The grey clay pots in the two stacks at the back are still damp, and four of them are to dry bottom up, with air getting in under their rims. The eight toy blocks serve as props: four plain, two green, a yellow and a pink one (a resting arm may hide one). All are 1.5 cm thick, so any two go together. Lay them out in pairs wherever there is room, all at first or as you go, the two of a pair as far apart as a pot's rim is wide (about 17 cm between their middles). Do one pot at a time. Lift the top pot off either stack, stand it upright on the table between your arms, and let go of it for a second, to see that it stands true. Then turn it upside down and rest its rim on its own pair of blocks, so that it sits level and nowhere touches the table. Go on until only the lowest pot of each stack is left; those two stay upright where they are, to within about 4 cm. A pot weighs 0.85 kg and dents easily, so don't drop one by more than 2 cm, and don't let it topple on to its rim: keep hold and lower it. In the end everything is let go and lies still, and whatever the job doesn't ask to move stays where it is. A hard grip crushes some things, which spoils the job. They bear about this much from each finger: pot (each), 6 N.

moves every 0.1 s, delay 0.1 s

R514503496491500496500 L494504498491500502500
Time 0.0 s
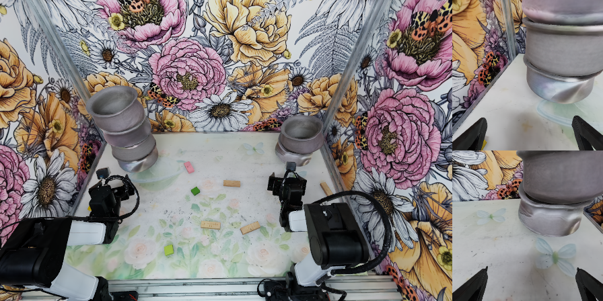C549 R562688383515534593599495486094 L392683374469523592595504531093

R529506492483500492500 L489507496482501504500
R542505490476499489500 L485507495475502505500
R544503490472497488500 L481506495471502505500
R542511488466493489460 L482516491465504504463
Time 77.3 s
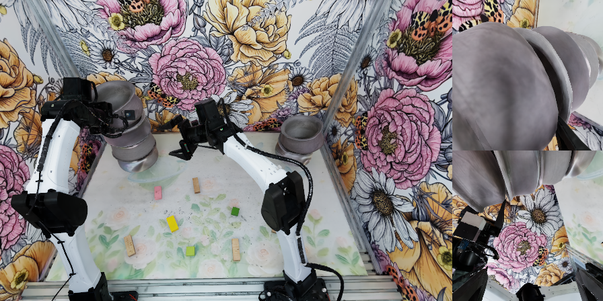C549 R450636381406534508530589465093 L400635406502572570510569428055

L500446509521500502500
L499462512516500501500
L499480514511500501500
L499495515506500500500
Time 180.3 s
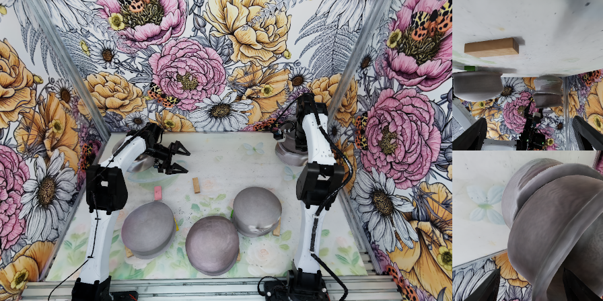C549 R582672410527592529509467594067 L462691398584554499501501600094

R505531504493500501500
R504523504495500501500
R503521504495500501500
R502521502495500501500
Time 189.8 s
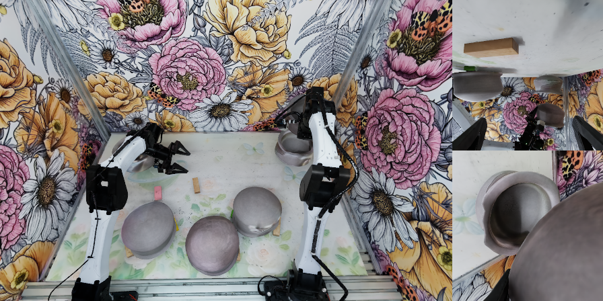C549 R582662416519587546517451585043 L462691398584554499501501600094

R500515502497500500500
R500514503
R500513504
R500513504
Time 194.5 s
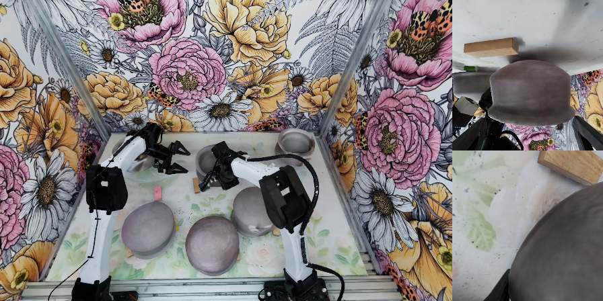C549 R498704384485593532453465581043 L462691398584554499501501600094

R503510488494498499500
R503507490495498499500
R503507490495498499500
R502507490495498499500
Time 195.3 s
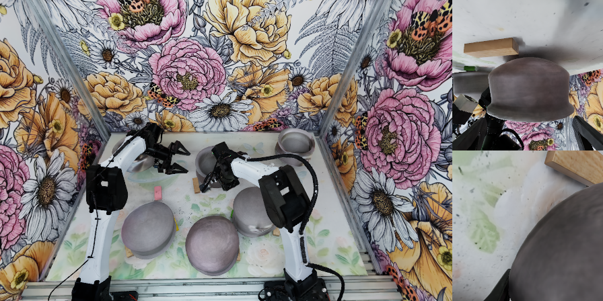C549 R499705383485594531451466580042 L462691398584554499501501600094

R503506492496500499500
R503506493497500499500
R503506493497500499500
R503506493497500499500
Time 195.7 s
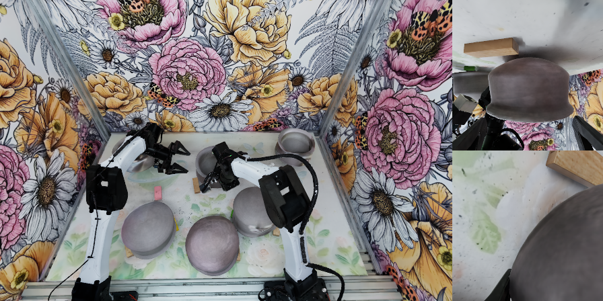C549 R498705383484594530451466580041 L462691398584554499501501600094

R503505494497501498500
R504505495498501498500
R504504496498501498500
R504504496498501498500
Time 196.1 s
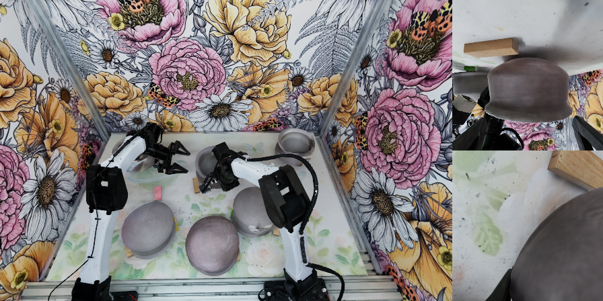C549 R498706382483594529451467580040 L462691398584554499501501600094

R504504496498501498500
R504504496498501498500
R504504497499501498524
R503503497499501498524
R503503499499501498513
R500501502
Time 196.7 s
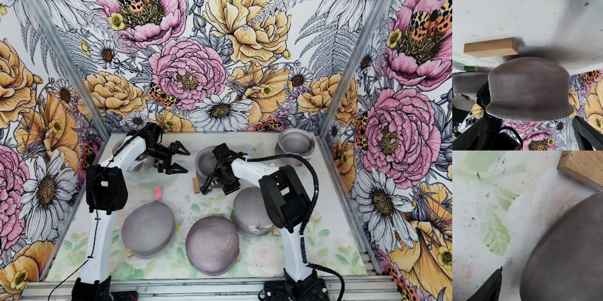C549 R499706380485595527451469581064 L462691398584554499501501600094

R500501503
R500501503
R503483500
R505465497
R509451495500506502530 L501501500
R512440496499511505530
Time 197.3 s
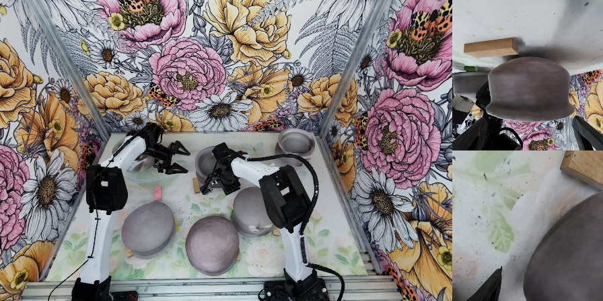C549 R500705379487596524451472583071 L462691398584554499501501600094

R515443502496521511516
R516453505491529515500
R519467509486537519500 L501502500
R517475509482541520500 L501502500
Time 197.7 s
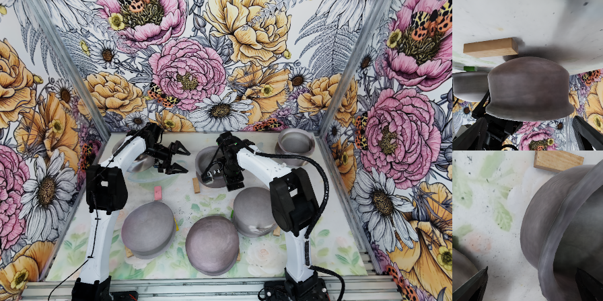C549 R504691379484596522471474592093 L462690398584554499501500600094

R513479509480543521500 L501502499
R509485510478544522500 L500502499
R509491508476544521500 L500502499
R509492508475545521500
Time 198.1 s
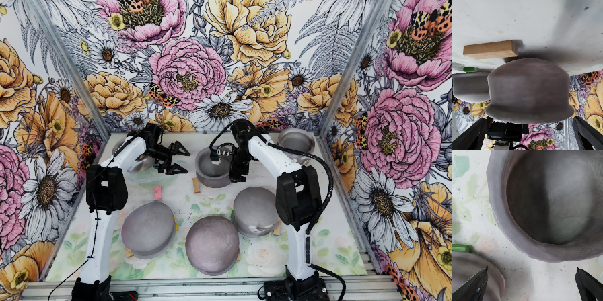C549 R510684384475596514517490598093 L462691398584554499500501600094

R507491508475544520500 L501500499
R506490509475544520500
R504491509474544520500
R504492508473544520500 L501497500
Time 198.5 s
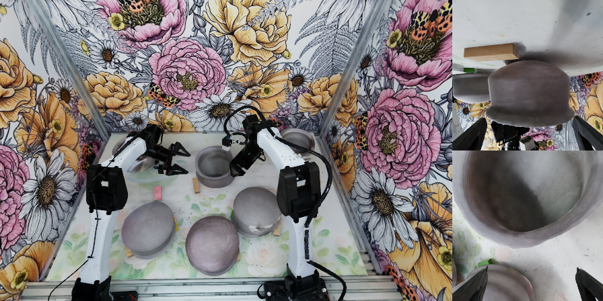C549 R514683387465594505558517580093 L462692398584554499500501600094

R503493509472544519500 L501497500
R502494509471543519500 L502498500
R501495510471543518500 L501498499
R501496509470542518500 L502498499
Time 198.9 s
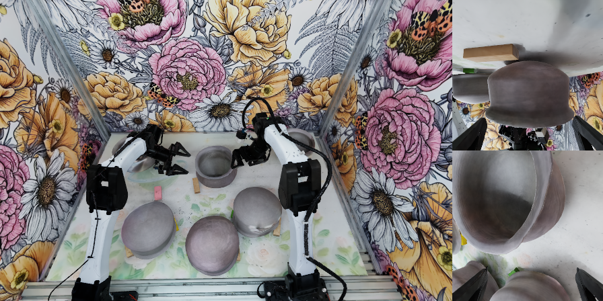C549 R517682390453588499581543539093 L462693398584554499500501600094

R500497509469542518500 L502497499
R499497511469541518500 L502496500
R498499511468541517500 L502495500
R498499512468540517500 L502496500
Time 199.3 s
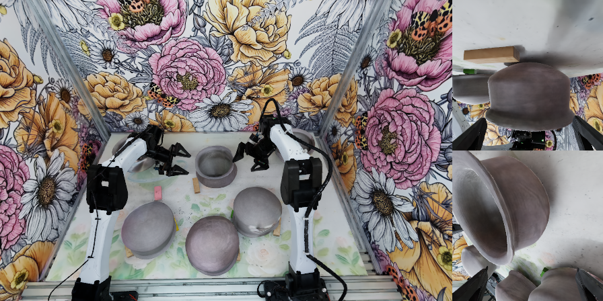C549 R519684392442581495581557487093 L462693398584554499500502600094

R497501512467540517500 L501496500
R497502513467539517500 L501497500
R497505513466538517500 L501497500
R497509513465537517500 L501497499
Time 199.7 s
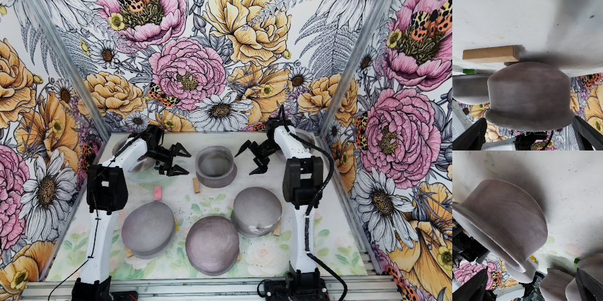C549 R520686394431572495559552439093 L462693398584554499500501600094

R497510513463536517500 L501497499
R498510513463536517500 L501499500
R498509514463535518500
R498509513463534518500
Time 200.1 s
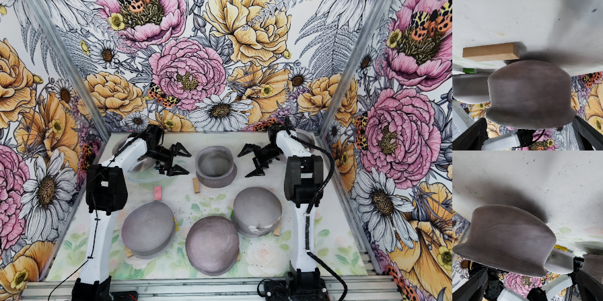C549 R520691395422563497526527407093 L463693398584554499500501600094

R498504513475524514500
R498500512486515511500
R499496510495507508500
R499496508499504506500
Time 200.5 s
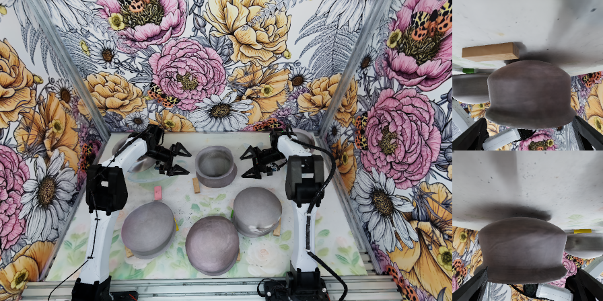C549 R520694396417556500501502400093 L463693398584554499500501600094

R500497506501502505500
R501498506502501505500
R501499504502501504500
R501500502
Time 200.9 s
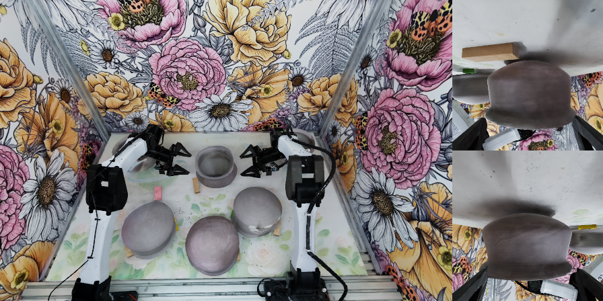C549 R519693398415553502498501400093 L463693398584554499500501600094

hold
hold
hold
hold
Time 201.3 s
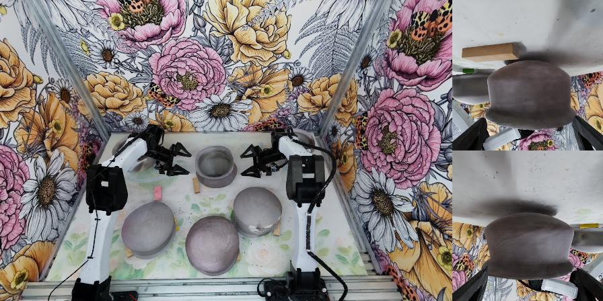C549 R520693398414551503498502400093 L463693398584554499500501600094

hold
R496501503 L504503502501499500500
R491502506501499499500 L508505505
R485503508 L513507505
R481503510 L517506506
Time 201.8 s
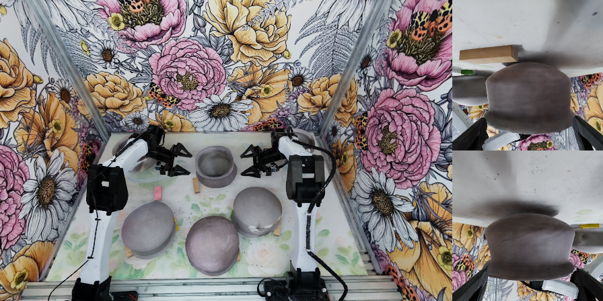C549 R519694399414551503497501400093 L464694398584554500500500600094

R476500508502498499500 L519506506
R474498508502498498500 L519507505
R477495506502498499500 L518506503500500499500
R479494504502498500500 L518504502500500498500
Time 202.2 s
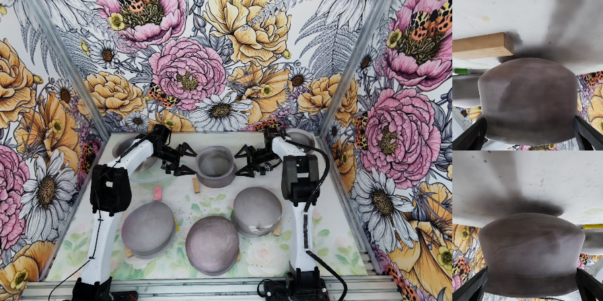C549 R512695399414551501500501400093 L470693398584554500500499600094

R482493501502498501500 L517502499500502497500
R483491499501497503500 L517501495499503496500
R480488496501496504500 L521497491500506494500
R476484493501495506500 L526493488500507492500
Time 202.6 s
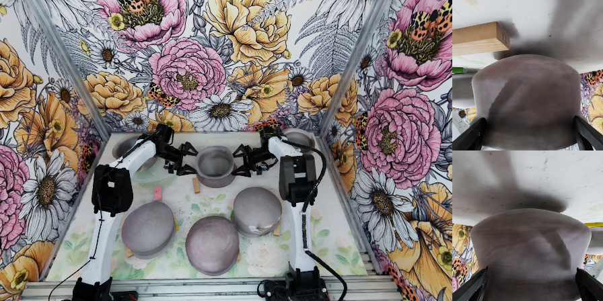C549 R509694399414551500500500400093 L472693399584554501500499600094

R474477492502494508500 L528486487500508491500
R471471491502493509500 L531479485501509489500
R471461490504492511500 L532469484502510487500
R470452490505492512500 L533459483502510486500
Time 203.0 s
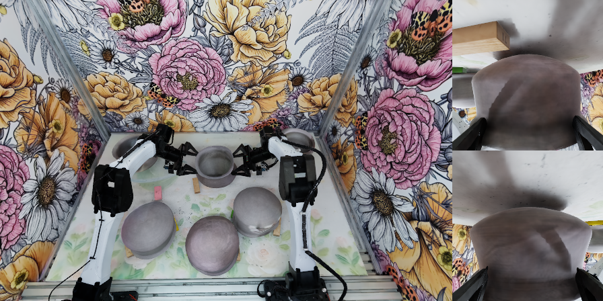C549 R509693400413549500500499400093 L472693399584554501500499600094

R471447491508492512500 L533449485506511485500
R470440493510492513500 L534438488510511484500
R469432497519492513500 L534429493519511483500
R467424500527492514500 L534421497529512482500
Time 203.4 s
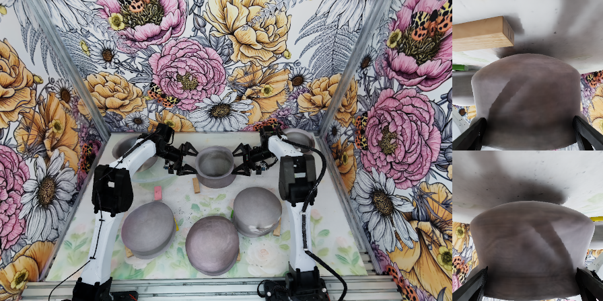C549 R509692399413549499500498400093 L473692398584554500500500600094

R466418497538491514500 L532416494540512482500
R464414492547490515500 L530414490548513481500
R462415487551489515500 L526418486552513482500
R462417487555488514500 L524423487555513483500
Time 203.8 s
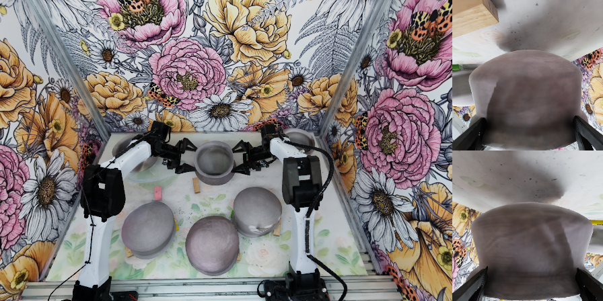C549 R508686398412546508500517401094 L472684397586550510500481598094

R461420489557486514500 L522427490556513484500
R460422490558485513500 L519429493557513485500
R458425494559483513500 L515429496559513485500
R457427495559482512500 L512427498560513486500
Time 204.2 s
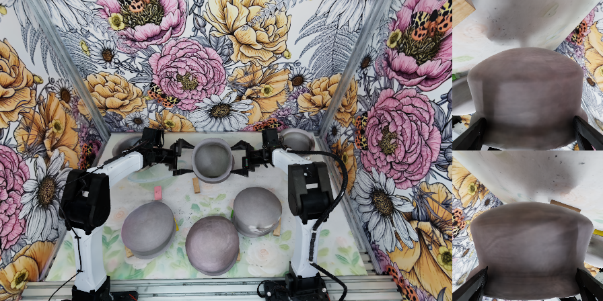C549 R506681396410539520500546411094 L470679394588542523500453588094

R455423499561480512500 L510427501561514488500
R455418500563479513500 L510427502561514489500
R455416500564478513500 L508426503562515490500
R456420499563477513500 L507428501562515491500
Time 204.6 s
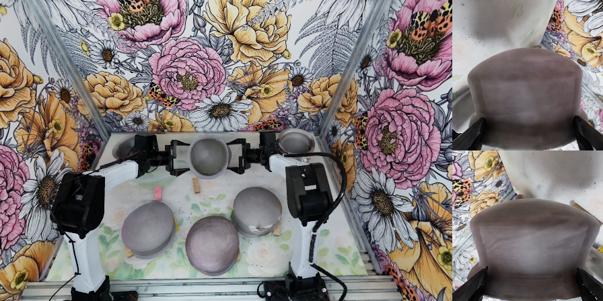C549 R501676399408528526503572431094 L466677397588531535498428569094

R457426497561477512500 L508430497561517493500
R458430496560477512500 L508432495560517494500
R460431493561477511500 L508435492560518496500
R462434489561478510500 L507440490560518497500
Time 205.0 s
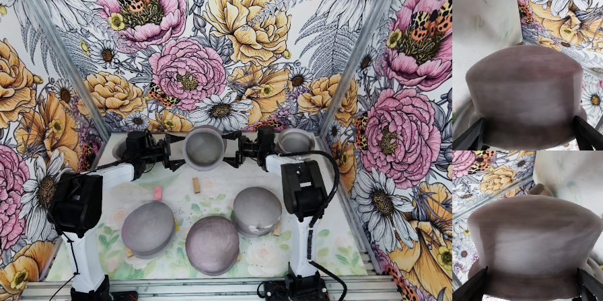C549 R497669405404514524503591459094 L462669401590517540499409541094

R464441480560478508500 L508447484559518498500
R467446473560479507500 L508451479558518500500
R470445464561481507500 L509452471559518501500
R473443458563482507500 L510451465560517502500
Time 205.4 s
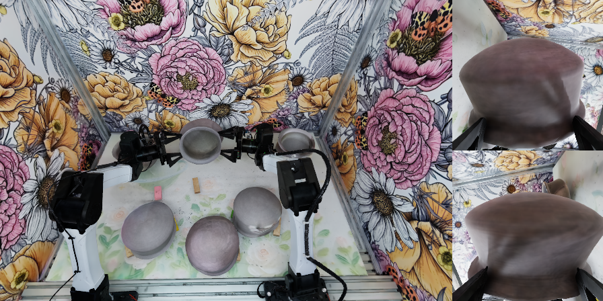C549 R494664406401503515501599488094 L459664401593504536501400510094

R477446451564484506500 L511455458559516503500
R480453445563486506500 L512462453557515504500
R483459439560488505500 L514468447555514505500
R485457437560490505500 L514465443556514505500
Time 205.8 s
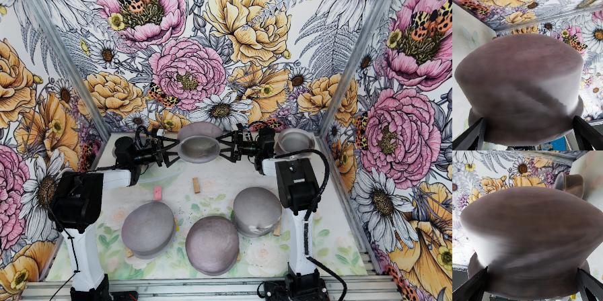C549 R494663398400497505498598520094 L458663394596497526503402479094

R487454437559492505500 L514463440556514506500
R488453439558493505500 L514462440556514506500
R489457442558494504500 L514468440555513506500
R490464445556495504500 L513479442552513506500
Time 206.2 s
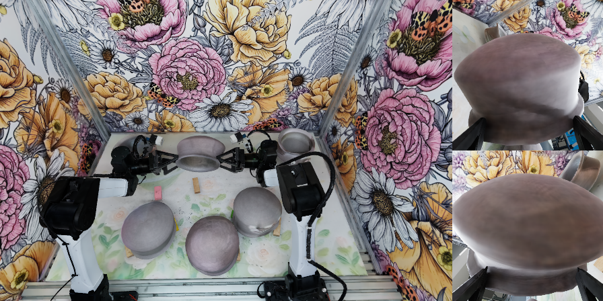C549 R494666381400499495496589545094 L459663380598498518506412454094

R490472450552495503500 L511489446548512507500
R489477455549495502500 L509497450543512507500
R488475464546494502500 L506498457537511507500
R488473470543493502500 L505498463533511506500
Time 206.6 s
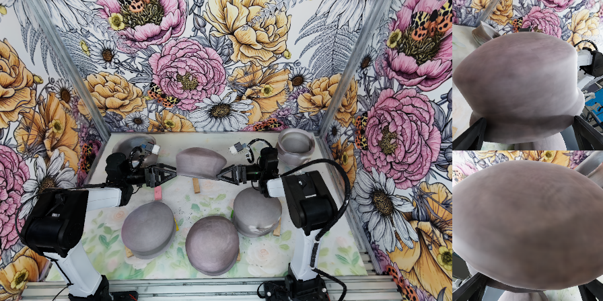C549 R494667366401503489495574567094 L459663366599501511509431428094

R488474476540492502500 L503499469529511505500
R488477478536491502500 L502501471525511505500
R487477483534490502500 L499504474521511504500
R485475486533489503500 L498502477519511503500
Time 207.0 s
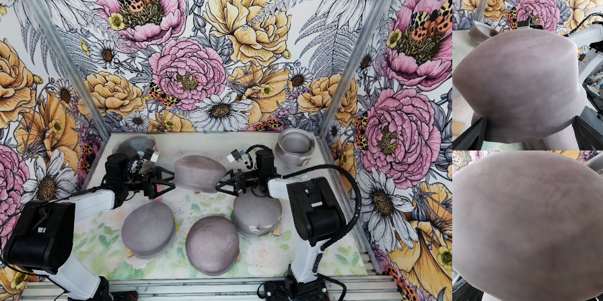C549 R493671359401509485494563577094 L458665359599508508511446417094

R483471489535488503500 L496498482520510503500
R482471489534487504500 L495496484521510503500
R477476492534484502500 L492495491523509504500
R473484495532483501500 L490497496524508505500
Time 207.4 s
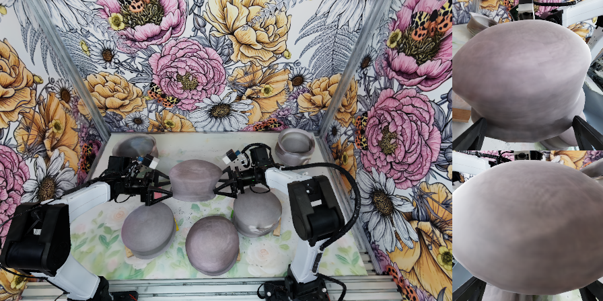C549 R491670359403517482492548588094 L455668356598517506513456411094

R466491502530483498500 L486504506524507508500
R462494506529483496500 L485508512523506510500
R457494513528484495500 L483507522523505512500
R454491518527484495500 L483506528522504512500
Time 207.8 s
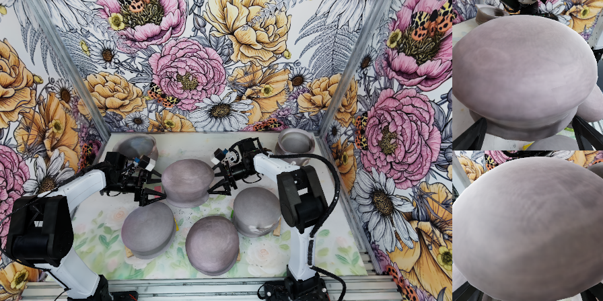C549 R484674364408532476485528595094 L448673359594532509518473406094

R452490520525485495500 L485504533521504511500
R451489520522486495500 L487503536520505510500
R451487518520488496500 L491500536519505508500
R451485515517489498500 L495496536518506506500
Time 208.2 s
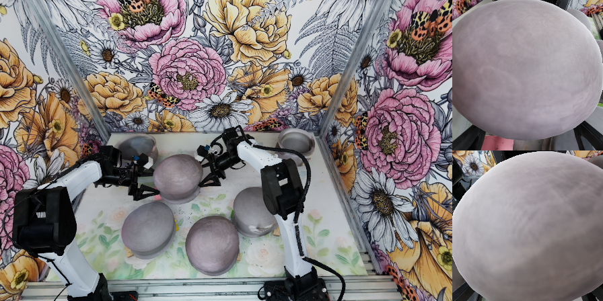C549 R474679375417550476478511597094 L438680369584551516525488404094

R454479508515490502500 L503489529516506500500
R456472503513490507500 L510483524514507495500
R463468493509491509500 L517480515512508491500
R467465487507491511500 L521479511511509489500
